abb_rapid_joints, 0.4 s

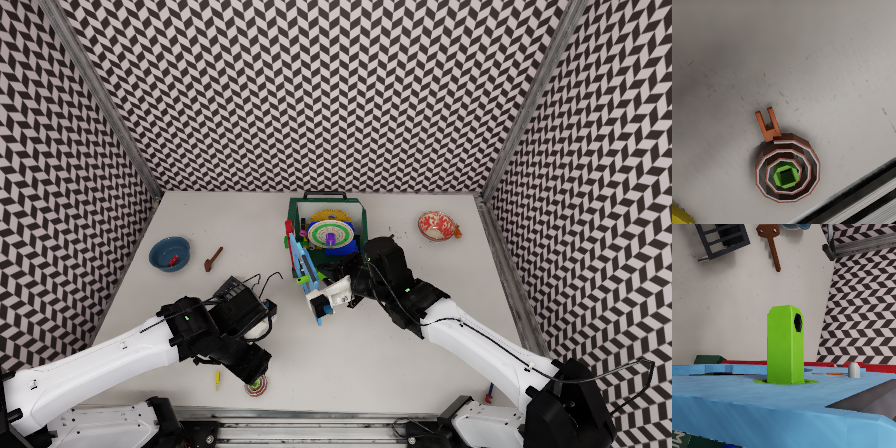R joints 36 72 49 -5 -19 -84, 286 -27 225, 48 76 -45, 46 21 86, 20. L joints -52 67 52 -63 0 -18, 135 133 119, 11 -16 -98, -57 -82 7, 74. Camera -109 -52 870, 64 0 -77, 0 -100 0
T_ROB_R: MoveAbsJ [36.2,71.8,49.2,-4.6,-19.1,-84.1], vmax, fine, tool0;
T_ROB_R: g_MoveTo 19.8;
T_ROB_L: MoveAbsJ [-52.1,67.2,51.6,-63.0,0.1,-17.8], vmax, fine, tool0;
T_ROB_L: g_MoveTo 73.6;

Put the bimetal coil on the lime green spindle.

T_ROB_R: g_MoveTo 0.0;
T_ROB_L: MoveAbsJ [-56.2,72.3,54.7,-68.9,-1.0,-25.6], vmax, fine, tool0;
T_ROB_L: g_MoveTo 75.0;
